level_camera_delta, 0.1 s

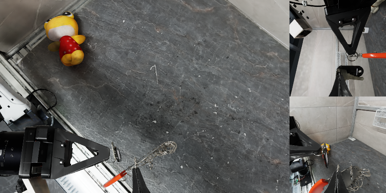R -10 377 -27, -23 18 95, 97 0 24, 1. L -67 354 9, 100 1 -1, -1 100 0, 2. Camera 750, 0 97 26, 100 0 0

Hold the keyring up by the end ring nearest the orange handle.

R500500500500500500499 L517507503500487500498
